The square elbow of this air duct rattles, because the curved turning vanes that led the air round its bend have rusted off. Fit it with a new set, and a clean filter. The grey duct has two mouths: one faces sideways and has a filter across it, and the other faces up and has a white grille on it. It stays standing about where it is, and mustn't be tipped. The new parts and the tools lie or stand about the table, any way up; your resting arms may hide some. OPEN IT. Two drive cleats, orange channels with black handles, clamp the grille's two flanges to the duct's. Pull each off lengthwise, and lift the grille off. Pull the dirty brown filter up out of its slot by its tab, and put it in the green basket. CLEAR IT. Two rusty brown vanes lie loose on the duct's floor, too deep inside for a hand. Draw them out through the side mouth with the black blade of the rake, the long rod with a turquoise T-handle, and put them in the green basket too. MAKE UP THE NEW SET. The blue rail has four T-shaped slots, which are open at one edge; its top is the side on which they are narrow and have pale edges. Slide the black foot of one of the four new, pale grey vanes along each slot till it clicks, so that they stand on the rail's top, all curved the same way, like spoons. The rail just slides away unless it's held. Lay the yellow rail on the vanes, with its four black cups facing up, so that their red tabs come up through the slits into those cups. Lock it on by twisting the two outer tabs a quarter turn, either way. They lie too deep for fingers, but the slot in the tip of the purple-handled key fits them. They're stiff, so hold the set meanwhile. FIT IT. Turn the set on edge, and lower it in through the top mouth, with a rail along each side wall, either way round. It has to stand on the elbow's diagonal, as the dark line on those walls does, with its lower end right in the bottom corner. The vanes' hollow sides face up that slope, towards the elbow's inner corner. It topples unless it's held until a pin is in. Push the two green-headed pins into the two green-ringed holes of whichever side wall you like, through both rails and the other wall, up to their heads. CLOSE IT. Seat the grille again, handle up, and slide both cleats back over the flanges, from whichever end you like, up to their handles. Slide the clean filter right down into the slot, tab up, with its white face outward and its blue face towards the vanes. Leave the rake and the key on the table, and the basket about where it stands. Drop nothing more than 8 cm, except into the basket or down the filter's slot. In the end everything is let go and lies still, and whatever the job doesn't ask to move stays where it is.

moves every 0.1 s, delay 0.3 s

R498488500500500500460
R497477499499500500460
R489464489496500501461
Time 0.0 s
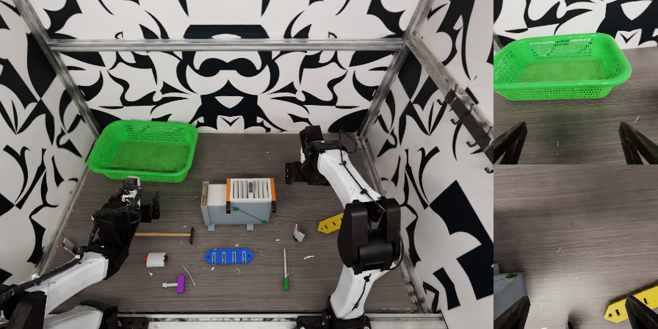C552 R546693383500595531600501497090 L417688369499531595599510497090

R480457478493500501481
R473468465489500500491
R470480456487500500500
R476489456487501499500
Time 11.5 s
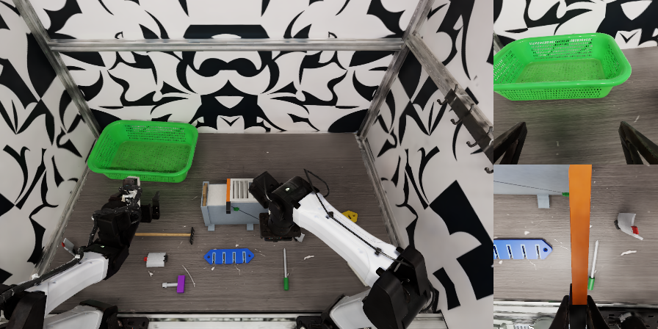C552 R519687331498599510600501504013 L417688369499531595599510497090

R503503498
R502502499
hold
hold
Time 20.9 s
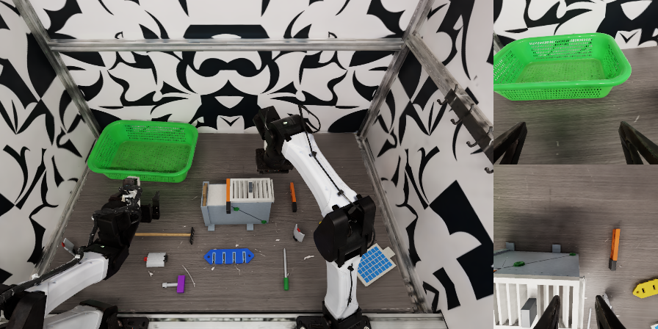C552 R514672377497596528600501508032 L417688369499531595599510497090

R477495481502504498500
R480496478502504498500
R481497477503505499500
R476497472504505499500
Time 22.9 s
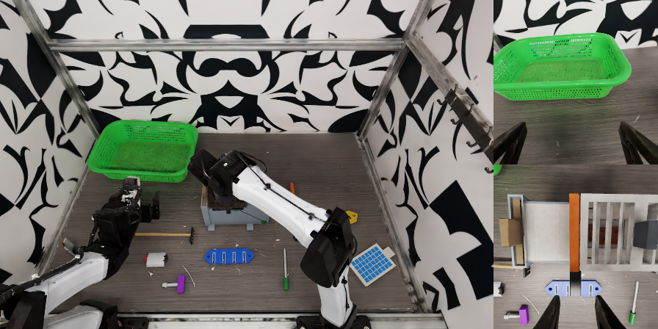C552 R485678352499595531600499505032 L417688369499531595599510497090

R501492500504502501500
R502492500504502501500
R502492500504502500500
R502492499503501500500
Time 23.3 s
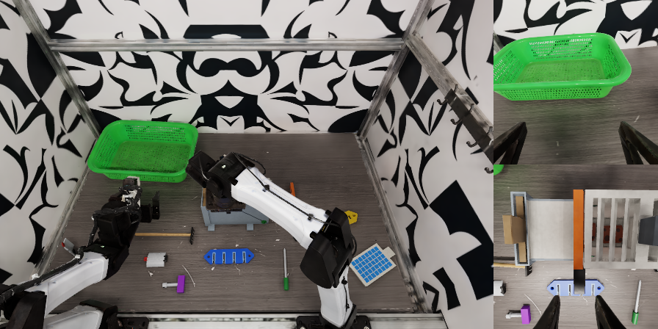C552 R484678352499595531600500505032 L417688369499531595599510497090

R501494500
R501497500
hold
hold
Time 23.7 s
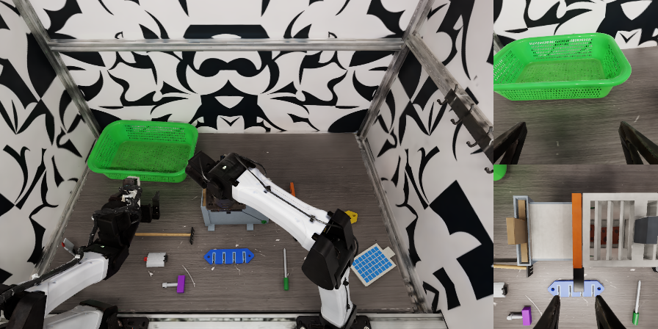C552 R484676351499594533600500504032 L417688369499531595599510497090

hold
R501506502
R502513505
R502513505
R501516506
R498514507
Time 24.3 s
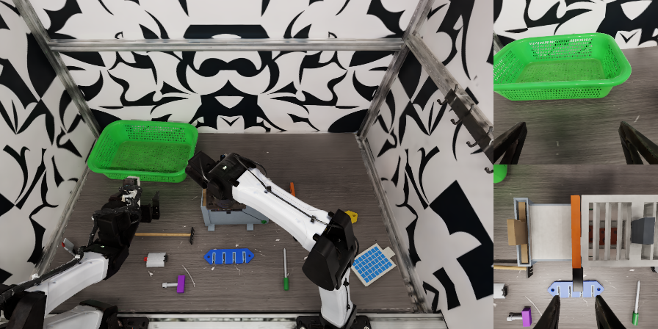C552 R485677351499594534600500503032 L417688369499531595599510497090

R499515507
R499511507
R500510507
R500510506
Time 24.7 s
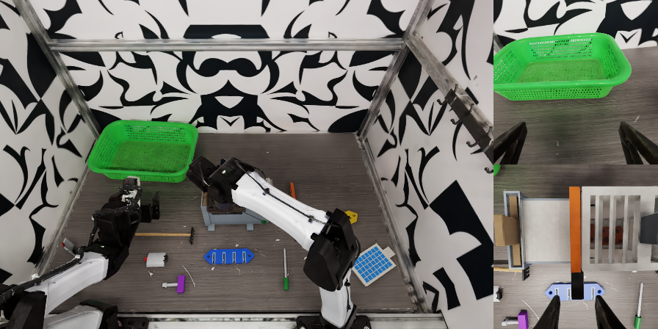C552 R485681351500594534600499503032 L417688369499531595599510497090

R500512506
R501512506
R501511506
R501509506
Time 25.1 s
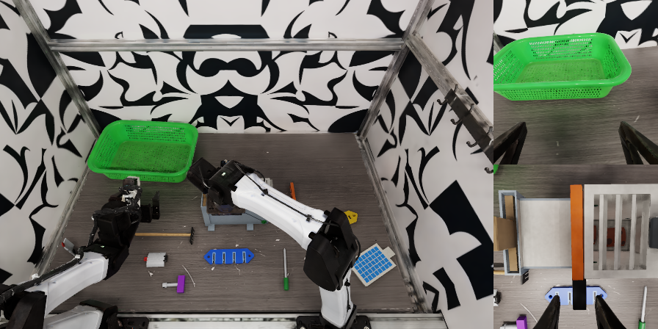C552 R484683352499594534600499503032 L417688369499531595599510497090

R500506505
R500504504
R501504503
R501504503
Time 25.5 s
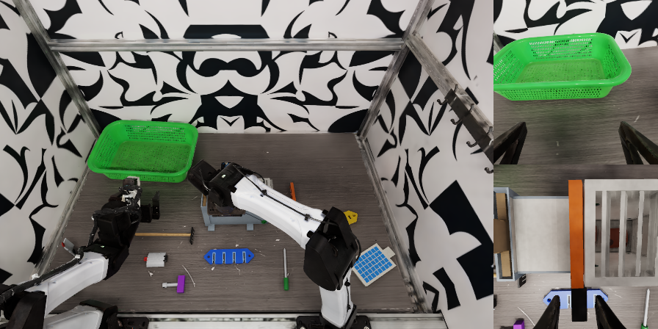C552 R485685353499594534600500503032 L417688369499531595599510497090

R501504503
R501504502
R501503501
R500503500
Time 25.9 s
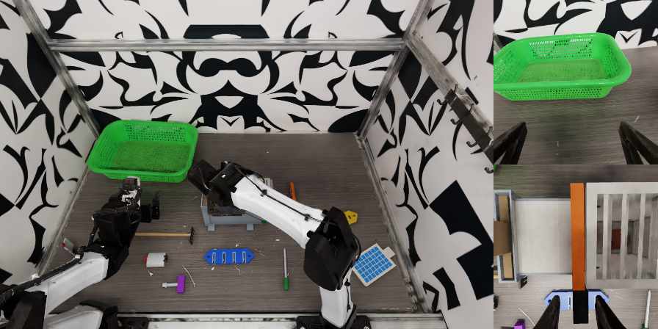C552 R484686353499594535600500503032 L417688369499531595599510497090

R499502499
R499502499
R499502499
hold
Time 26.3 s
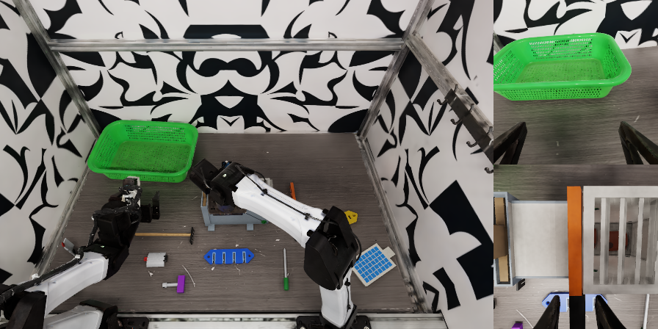C552 R485686354499594535600500504032 L417688369499531595599510497090

hold
hold
R500501500500501500468
R500500500500501500468
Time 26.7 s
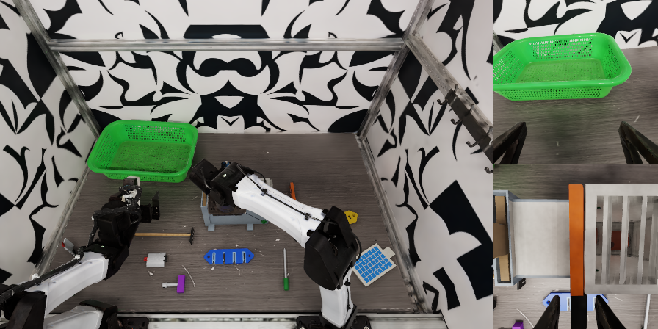C552 R485686354499594534600500504032 L417688369499531595599510497090

R500500500500501500488
R499500500500501500488
R499500500500501500488
hold
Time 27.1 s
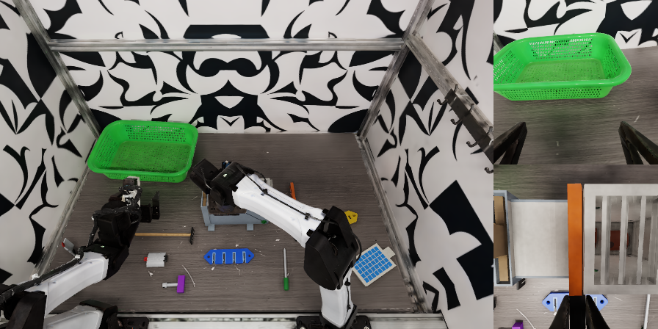C552 R485686354499594534600500504013 L417688369499531595599510497090

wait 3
R499501498499500500490
R498502495498499499490
R498502493
R499502491
R499502489
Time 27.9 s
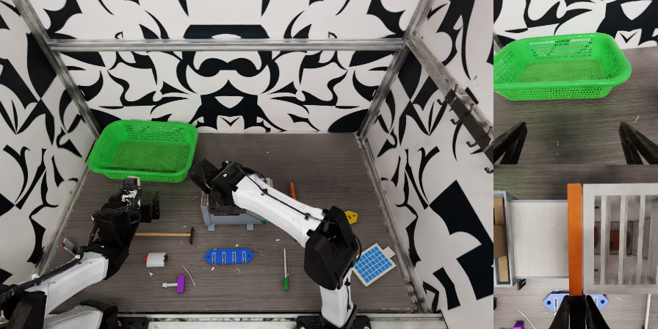C552 R485686354499594534600500503013 L417688369499531595599510497090

R499502487
R500502484
R500502482498498499490
R501502480497498499490
R501502480497498499490
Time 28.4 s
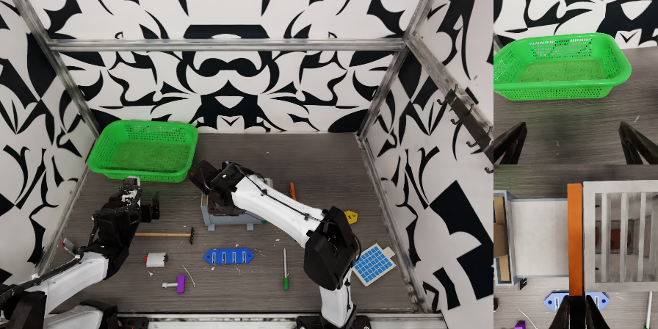C552 R485686353499594534600500502013 L417688369499531595599510497090

R501502480497498500490
R501502479497498500490
R501502479497498500490
R501502479497498500490
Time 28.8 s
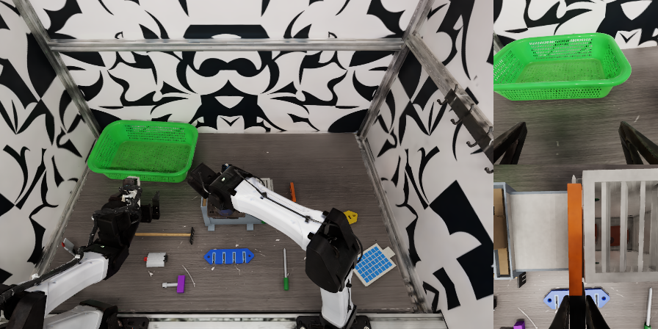C552 R485686351500594535600500501013 L417688369499531595599510497090

R501502480497498499490
R501502480497498499490
R501502480497498500490
R501502479497497500490
